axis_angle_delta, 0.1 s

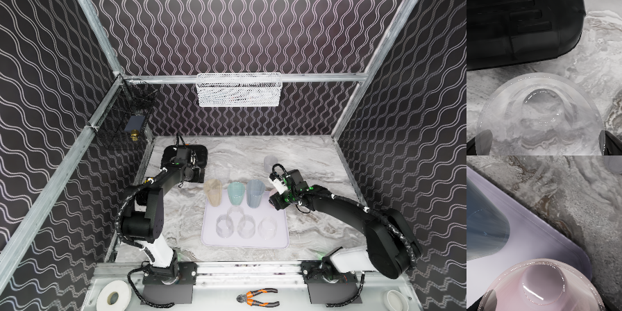R 290 -139 75, 42 30 -86, 56 -83 -1, 73. L 408 260 79, 49 -5 -87, -10 -100 0, 93. Camera -123 58 881, 63 0 -77, -1 -100 -1

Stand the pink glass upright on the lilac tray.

right position: 0.4 0.2 -0.9; rotation: -0.34 -0.72 -0.60 0.4; gripper: 6.8
left position: 1.5 0.0 -0.7; rotation: 0.25 -0.96 0.07 0.6; gripper: 9.4
